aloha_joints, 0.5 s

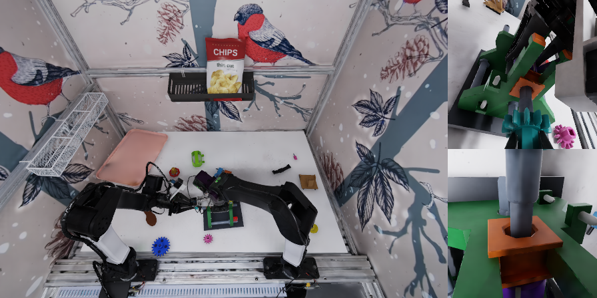R joints 53 102 73 -50 12 -43, 239 -34 83, 25 3 -97, 96 9 25, 36. L joints -13 98 30 13 73 25, 230 84 84, -7 -97 -25, -88 -6 47, 18. Camera -127 -58 881, 64 0 -77, -1 -100 -1
[-0.227, 1.711, 0.532, 0.218, 1.276, 0.440, 0.18, 0.932, 1.784, 1.275, -0.881, 0.204, -0.753, 0.37]

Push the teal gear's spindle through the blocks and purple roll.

[-0.278, 1.734, 0.499, 0.424, 1.247, 0.277, 0.00, 0.933, 1.784, 1.275, -0.884, 0.205, -0.753, 0.36]
